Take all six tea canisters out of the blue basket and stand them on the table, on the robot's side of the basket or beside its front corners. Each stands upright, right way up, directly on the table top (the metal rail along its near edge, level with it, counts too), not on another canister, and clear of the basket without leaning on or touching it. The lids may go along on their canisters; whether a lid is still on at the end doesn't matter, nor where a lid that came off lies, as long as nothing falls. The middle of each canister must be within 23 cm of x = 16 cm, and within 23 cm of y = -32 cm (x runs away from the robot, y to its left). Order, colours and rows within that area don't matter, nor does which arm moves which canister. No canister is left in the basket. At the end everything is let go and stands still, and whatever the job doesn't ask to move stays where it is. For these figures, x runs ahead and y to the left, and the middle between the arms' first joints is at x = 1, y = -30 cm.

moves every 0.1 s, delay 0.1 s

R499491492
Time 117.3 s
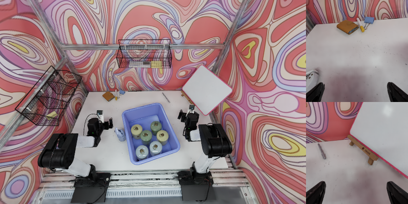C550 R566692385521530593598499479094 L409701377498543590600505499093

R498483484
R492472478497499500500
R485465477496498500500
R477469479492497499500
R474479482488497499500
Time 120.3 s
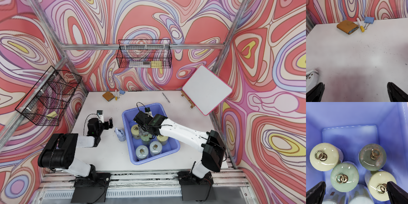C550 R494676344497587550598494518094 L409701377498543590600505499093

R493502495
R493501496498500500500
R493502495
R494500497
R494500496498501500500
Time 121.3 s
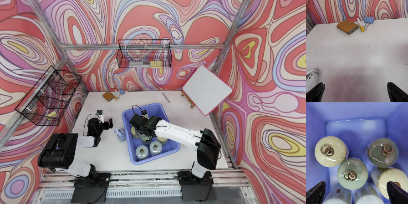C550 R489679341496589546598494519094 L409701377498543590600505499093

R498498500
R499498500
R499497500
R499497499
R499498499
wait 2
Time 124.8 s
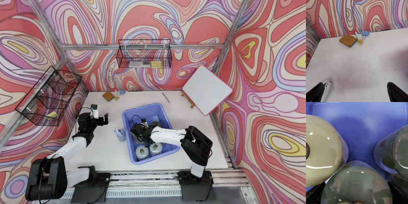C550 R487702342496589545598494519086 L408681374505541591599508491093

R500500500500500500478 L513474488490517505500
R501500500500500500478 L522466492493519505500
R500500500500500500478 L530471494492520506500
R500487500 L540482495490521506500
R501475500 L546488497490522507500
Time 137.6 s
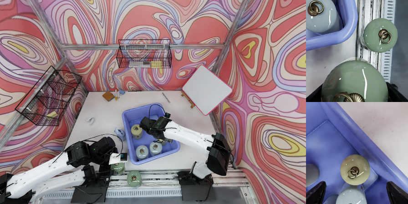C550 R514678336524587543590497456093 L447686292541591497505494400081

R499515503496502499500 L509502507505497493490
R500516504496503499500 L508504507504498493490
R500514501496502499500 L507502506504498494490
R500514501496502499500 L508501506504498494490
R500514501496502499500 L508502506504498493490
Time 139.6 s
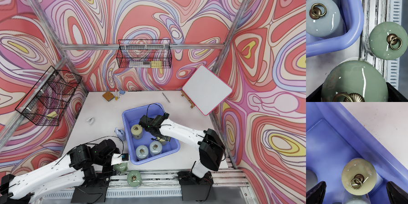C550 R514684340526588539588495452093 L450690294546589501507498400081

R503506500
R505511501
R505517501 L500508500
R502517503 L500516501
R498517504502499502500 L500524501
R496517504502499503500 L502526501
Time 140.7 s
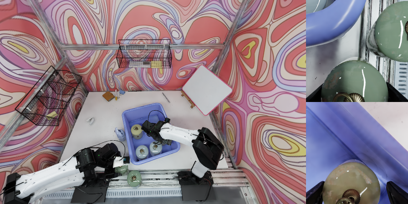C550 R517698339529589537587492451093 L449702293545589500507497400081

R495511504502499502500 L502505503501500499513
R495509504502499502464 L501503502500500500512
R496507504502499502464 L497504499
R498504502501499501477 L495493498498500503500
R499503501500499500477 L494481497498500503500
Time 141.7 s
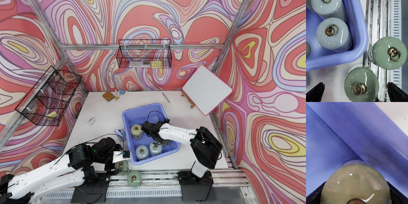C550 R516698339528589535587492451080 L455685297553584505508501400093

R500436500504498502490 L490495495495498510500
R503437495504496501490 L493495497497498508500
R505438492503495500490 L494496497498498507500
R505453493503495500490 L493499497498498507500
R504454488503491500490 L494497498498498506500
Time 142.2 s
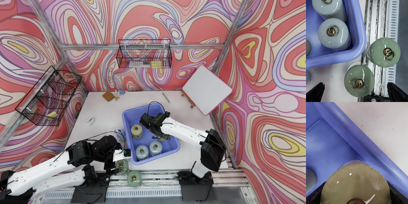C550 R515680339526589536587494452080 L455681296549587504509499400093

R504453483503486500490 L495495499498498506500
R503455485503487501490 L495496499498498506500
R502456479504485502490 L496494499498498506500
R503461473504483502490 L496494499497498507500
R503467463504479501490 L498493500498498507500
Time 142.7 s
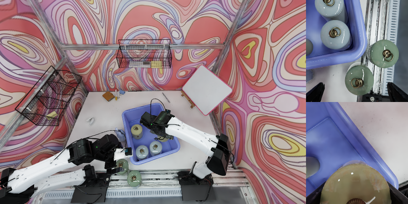C550 R515669333522590538593492464080 L456678296547588504511498401093

R505470460504478502490 L500495501498498507500
R507477459504478502490 L502496501498498507500
R508484459503478501490 L504494503497497507500
R507489460503478502490 L510491507498496508500
R505490460504479503490 L514490510498495508500
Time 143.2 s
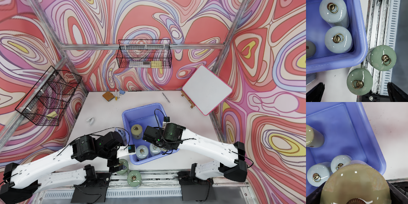C550 R516662316509590544600494493080 L460674298545589504513497401093

R505491460506479506490 L518491516497494509500
R504492461507480509490 L519493521497493510500
R505494466507483510490 L519495527497493511500
R504495472507486510490 L517498531497492511500
R502494483506492509490 L509501527497493510500
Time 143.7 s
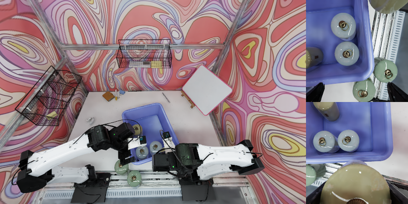C550 R517663297490589544597498526080 L472669306540592505519497402093

R501499489505494506490 L507504527497494511500
R500504491504494503490 L506505530496494512500
R500508491504492502490 L508505534496493512500
R497512495503490501490 L504507537496493512500
R495516501502491502490 L499508537496494512500
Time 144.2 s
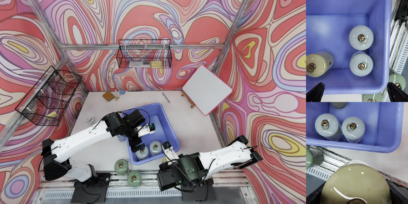C550 R519668289487589543592495539080 L481668320533594507529496404093

R494517503501490502490 L496507536496495512500
R493515503501491503490 L486510535496496513500
R491512501500492505490 L477514534495496513500
R490509501500494506490 L471515530495496513500
R490507501500496507490 L470523527495497513500
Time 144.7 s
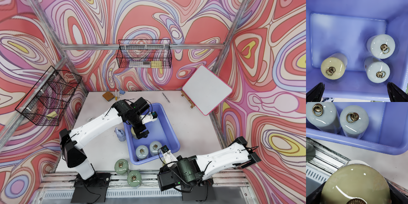C550 R520678289488590542588490547080 L481668337526596508539497408093

R490505502501497507490 L472528521495498512500
R490502502501498507490 L475529515494499511500
R490502502501498507490 L478529511495499510500
R491503502501499507490 L481531508495500510500
R492506502501499506490 L484530505495500509500
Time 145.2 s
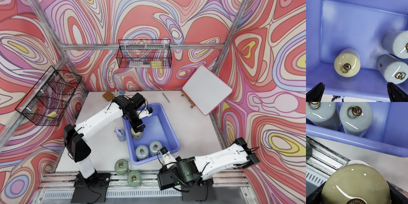C550 R519683290487590542587490549080 L475673346520598509545499411093

R492507503501499506490 L485529505495500508500
R491502502501499507490 L487524502495501507500
R490500502501499507490 L488522501495501507500
R490498502501499507490 L488521500495501507500
R491499502501499507490 L487523499495500508500
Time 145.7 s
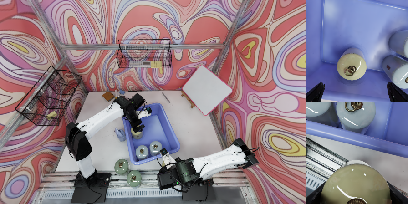C550 R520688290487590542587490548080 L473678349518598509546499411093

R492498502501499506490 L487521498494500508500
R492495502501499506490 L487521498494500508500
R492492502501499506490 L487521499494500507500
R492492501501499506490 L487522499495500507500
R493492501501499506490 L487520497495501507500
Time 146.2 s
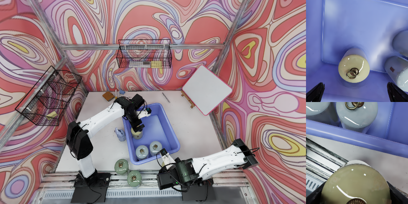C550 R519690290487590542587490548080 L472681351517598509547500412093

R493492501501499506490 L488518496494501507500
R493493501501499505490 L489516495494501507500
R495494502501499504490 L489515495494501507500
R496496502 L489514495494501506500
R497496502 L489513495495501506500
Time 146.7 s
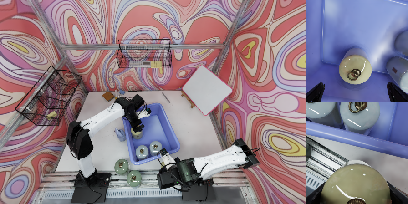C550 R518689290483590541587494549080 L472682351516598508547500412093

R498497502 L491512495495501506500
R498498502 L493508494496501505500
R499498502 L495505495497501503500
R499498501 L497501496
L499499498
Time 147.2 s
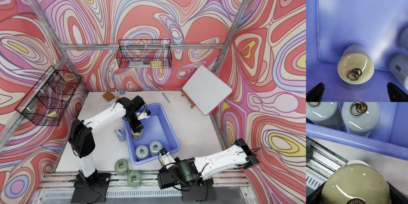C550 R518688290482589542587495550080 L470686351511599505546499411093

hold
hold
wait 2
R500508500 L499506500
R500518500 L498513500
R501529499 L499520501
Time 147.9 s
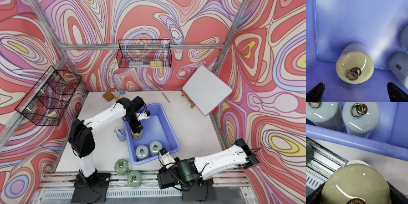C550 R517688291481589542587495549080 L469687350510599503546498411093

R503537499 L502520505503500498500
R502533499 L504519507504500497500
R499526499 L505519508504500496500
R498521498 L506517509504500497500
R499520499 L506516509504500497500
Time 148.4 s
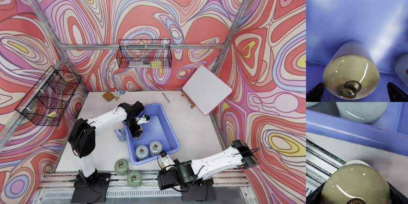C550 R518698291481589542587495549080 L467697348509600501546497411093

R501517499500500499515 L506514509504500497500
R503515499500500498515 L505515507503500498500
R503511499500500498513 L504512506502500498463
R507511499499500496500 L504510506502500498463
R509500498499500495500 L504507504501500499477
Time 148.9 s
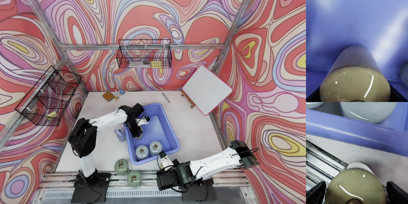C550 R515700291478587543587498549093 L468701349510599504546498411080

R510488498499499495500 L503507503500500499477
R509471498499497495500 L503492502500500499477
R510461498499495495500 L504478501
R513468498499491493500 L508465496
R516480499499487490500 L512453492
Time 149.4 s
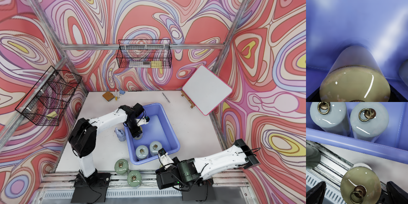C550 R513687291473586543586502551093 L467700349509600502546498411080

R518493499500486488500 L514452490503499497490
R515496497499485489500 L515450482503499497490
R512496494497484490500 L515446478503498497490
R509500493496488491500 L511453484504498496490
R508500492496487492500 L511453484504496496490
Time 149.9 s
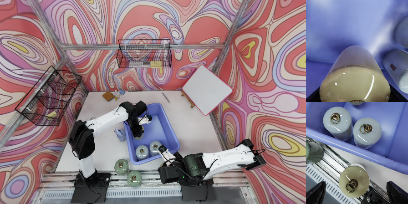C550 R515679293471586542579497561093 L471688343508600501544497410080

R507500491495486492500 L510453481504495496490
R507496491495484493500 L512449477504495496490
R506494491495483494500 L514446474504495495490
R505495490495482494500 L510446470505494495490
R505496490495482493500 L505448468505493495490
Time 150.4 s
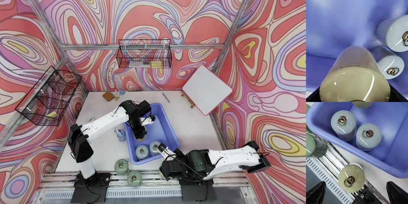C550 R516673294467586539571495571093 L476677335508600501546498411080

R504497491494482493500 L497453464505492494490
R503497491494481493500 L493457463505492493490
R503498491494481494500 L486464463505492493490
R502498490494480495500 L481473462503491494490
R500499491494479495500 L476483463502491496490
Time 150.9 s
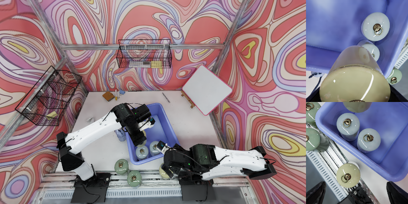C550 R517668296465587534559493580093 L475664320511599504550498413080

R498500492494479496500 L475487465502491497490
R494501493493479496500 L476489466503492495490
R492503493493478497500 L478489466504492492490
R487503494493476497500 L479489465504491491490
R483505495493474497500 L481488466504491490490
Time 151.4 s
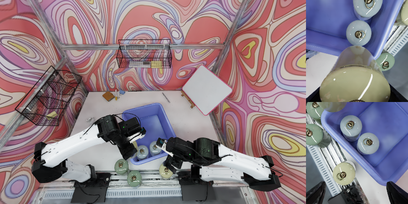C550 R517664300463588528546492588093 L463663304511599505554498416080

R477505497493470498500 L483489466504491489490
R472504498492467500500 L483491467503490489490
R469505498492465502500 L484493467502490488490
R468505497492464503500 L485494467500489488490
R467507495493464503500 L486498468499488490490
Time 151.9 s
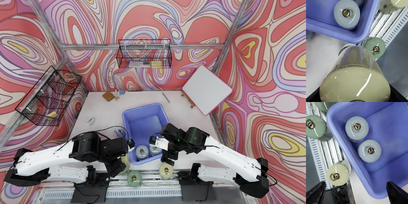C550 R511666306465592515521492598093 L454662288519598507556495417080

R468507494493465504500 L487502468498488491490
R468509495492466504500 L488511472498487496490
R469512495492466504500 L489517476498487499490
R470514495491467504500 L494525484499487504490
R470515493491467504500 L497530488501488507490
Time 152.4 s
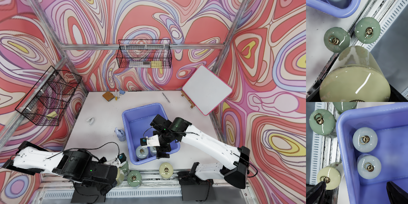C550 R501669310465594500485495599093 L446668274517598505560493420080

R471515493491468504500 L502528493501490505490
R471516492491468504500 L505526494501492502490
R471519492490469504500 L508519496501494498490
R471521492489469503500 L508514496500496496490
R480516489489477503500 L509506498500497495490
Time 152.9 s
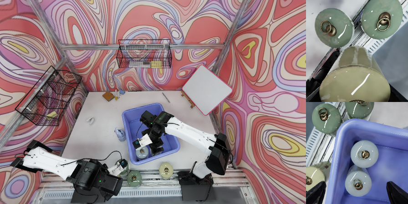C550 R490675315469594486451497587093 L444681271505600507566502425080

R484513486489480503500 L508506498500497495490
R486512485489482502500 L507507498500498495490
R485512485489483502500 L506511499500498496490
R486516484488484500500 L506511499500498495490
R493513481488489500500 L507505499500498495490
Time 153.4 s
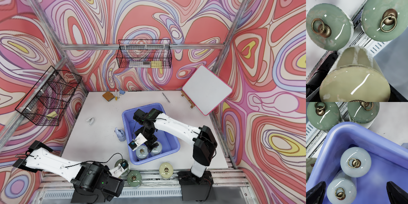C550 R483679318472594480433496574093 L444686271505600507567502426080

R493510481488490500500 L508503499500498494490
R493509480487491500500 L508502499500499494490
R492510481487491500500 L506504499500499495490
R495511479487493499500 L505501500500499495490
R496511479487494499500 L506498499500499495490
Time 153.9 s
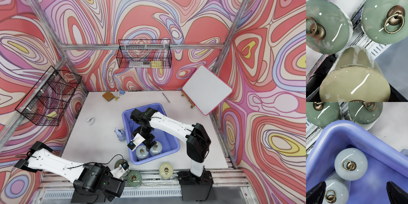C550 R480682320474594478426496568093 L444690271505600507567502426080

R494510479487494499500 L506496499500499495490
R493511480487493499500 L506495500500499495490
R495510479487494499500 L505495500500499495490
R498508478487496499500 L505496500500499495490
R500506478487497499500 L504496500501499496490
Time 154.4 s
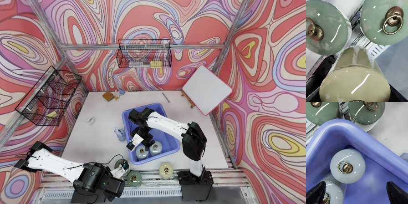C550 R478684320476594477423496563093 L445690270507600507567500426080

R500505478487498499500 L503497500
R500506478487498499500 L502498501
R500506478487498499500 L502498501
R499505480488499499500 L502499501
R499503484490499500500 L502499501
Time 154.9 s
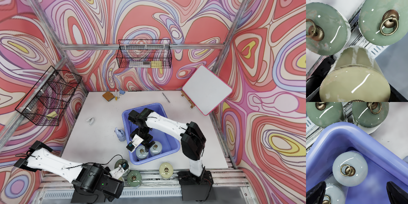C550 R478684318477593472422499562093 L445690270509599507568499427080

R500501489493500500500 L502499500
R500501493496500501500
R501501496
R501502498
hold
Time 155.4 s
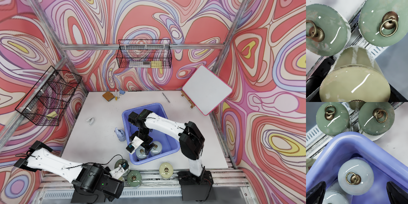C550 R478685315477591465421504562093 L445690270509599508568499427080

hold
R499499502
R499499502
R499499502
R499499502
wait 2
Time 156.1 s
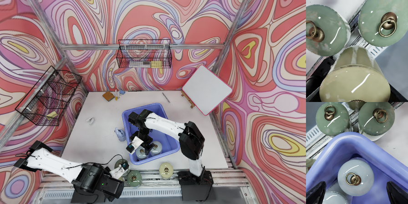C550 R478685315477591465421504562093 L446689270510599508568499427080

hold
R501507500 L499509499
R502514498 L499518498
R503522498 L498527497
R501524500 L496534497
R497525502 L496530498
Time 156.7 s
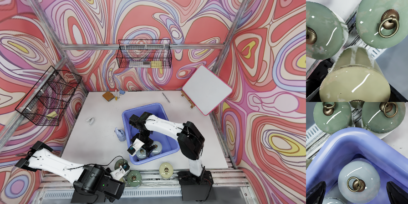C550 R480691313479591463421507561093 L446693270510599507567499426080

R495525504502501502500 L499524498
R494522505502501502500 L499519498
R494520505 L499518499
R496516504 L497516500500498501515
R497512503 L496513501500498502515
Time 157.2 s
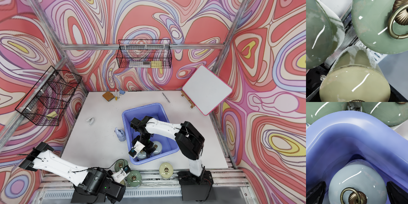C550 R479699313477591465421503561093 L446700269511599507567498426081

R499509502 L495510501500499502513
R500507501 L492509502500499503500
R501507501 L491497502501499504500
R501507500 L490485502501499504500
R501506500499500498463 L490470503501501503500
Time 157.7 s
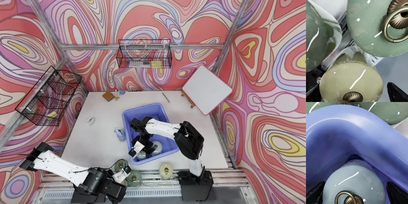C550 R478700314476591466421502561093 L448700268513599507567496426093

R501504500500500498463 L489462504501502502500
R500502501500500499477 L485472506501502504500
R500502501500500499477 L482477508502504505500
R500502501500500499477 L480481509503506506500
R500489501 L483482508503507505500
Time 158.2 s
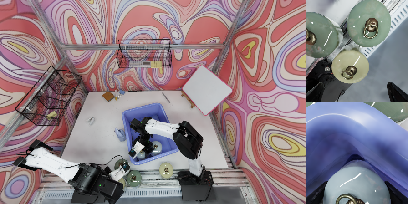C550 R479701314477591465421503561080 L448686268517598505566493425093

R500475501 L485484509502507503500
R501461500 L485490509502506504500
R500448499 L486493508502505504500
R500440497 L488494506502505504500
R503437495500501503490 L489494505501505503500
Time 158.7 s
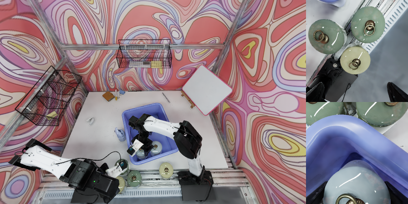C550 R478694316479592466421505561080 L446678270518598506560493421093

R505436492500502503490 L490494505501504503500
R508435490500503503490 L490494505501504502500
R508445490500502504490 L491497504501503503500
R508442488501505507490 L491499505501503502500
R509440485502508509490 L491499507501503502500
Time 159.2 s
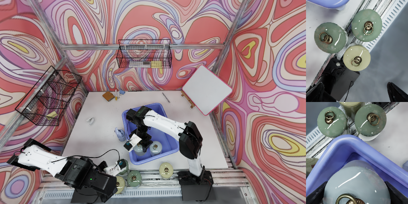C550 R477679316478592467423505563080 L445675271520598506557493418093

R507436484503510511490 L492499507501503502500
R508436477502512512490 L492497507501504501500
R511440471501513511490 L492497507500505501500
R514452462499514506490 L492496508500505500500
R517463457497515502490 L492495508500506500500
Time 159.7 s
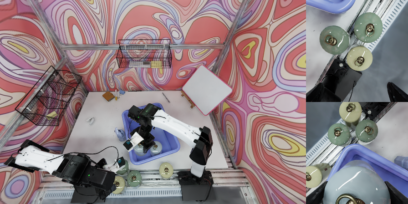C550 R479663310469591473431498572080 L445672274522597506555493417093

R519476455496517498490 L492495506500507500500
R520482457496518496490 L492496505500507501500
R520488460498519499490 L494498505499507502500
R518490462500519502490 L496499505499507502500
R516497466501520505490 L499499508499509502500
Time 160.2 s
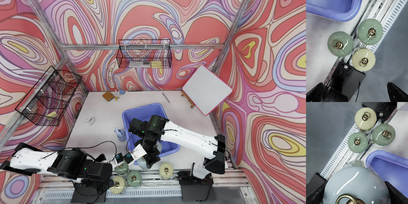C550 R487661292474593474444507582080 L444669278526596507551493414093

R510501470502520508490 L501498510498511502500
R504509476502520509490 L508497517498515500500
R500513480502519510490 L515496522498519498500
R494514486502518511490 L523499524499524496500
R491513490502516513490 L531501523499529494500
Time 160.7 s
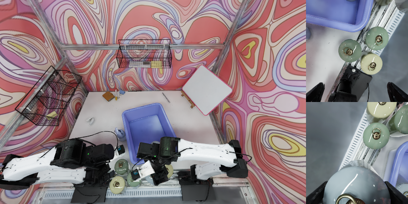C550 R496671277476595481460508591080 L446666288527596507546494411093

R487505495501513514490 L530502515498527493500
R485501497501510514490 L534504514499527491500
R484498498500508515490 L538505514499527489500
R485496497500505514490 L534504513499523489500
R486494498500503513490 L538506514498523489500
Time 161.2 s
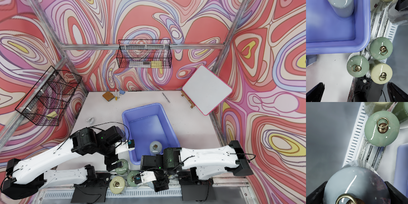C550 R498681274474596486471506596080 L456668299531595501523493403093

R485492498500502513490 L541507514498524488500
R485490499501501513490 L538507511498521488500
R487492499501501513490 L539509511499521488500
R487492499500501513490 L541509511499522487500
R487491499500501513490 L537508510498519488500
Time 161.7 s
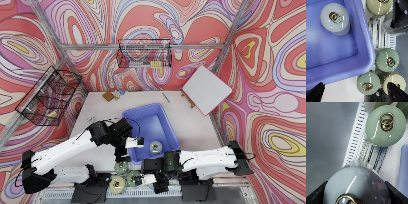C550 R498685273473595487473505596080 L467672306537593493500493400093

R486491499500500513490 L540511511498519488500
R485491499500500513490 L541511510498520487500
R486491500500500513490 L543511511498520487500
R486492500500500512490 L544514511498520487500
R485492500500500513490 L543513510498519487500
